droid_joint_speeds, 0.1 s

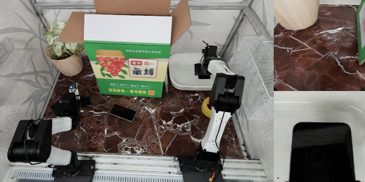R joints -11 123 95 -29 7 -8, 524 -432 83, 51 -22 -83, -14 -97 18, 71. L joints -2 83 21 38 -10 0, 376 321 98, 90 14 -41, 12 -99 -8, 93. Camera -143 -19 878, 56 1 -83, -3 -100 -3

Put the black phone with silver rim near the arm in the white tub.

[-0.13, 0.31, 0.07, 0.16, 0.04, 0.14, 0.40, 0.00, 0.00, 0.00, 0.00, 0.00, 0.00, 0.00]
